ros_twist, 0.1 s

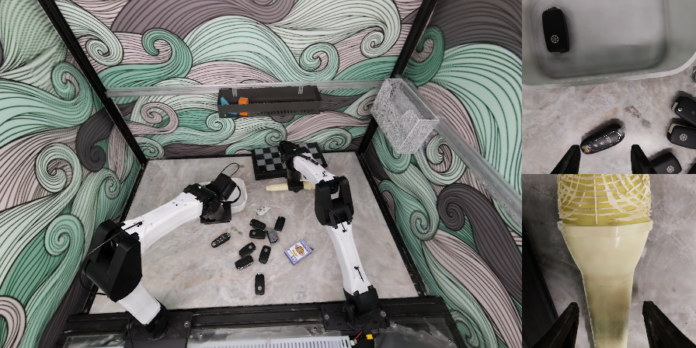R 516 -191 31, 20 -16 -97, -98 0 -21, 54. L 320 128 116, 33 3 -94, 7 -100 -1, 42. Camera -108 -21 856, 65 -1 -76, -4 -100 -2

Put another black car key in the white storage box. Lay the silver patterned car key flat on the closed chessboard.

right_twist: {linear: {x: -0.007, y: 0.012, z: 0.079}, angular: {x: 0.00, y: 0.00, z: 0.00}}
right_gripper: {position: 0.054}
left_twist: {linear: {x: -0.116, y: -0.075, z: -0.032}, angular: {x: -0.02, y: 0.01, z: -0.09}}
left_gripper: {position: 0.058}
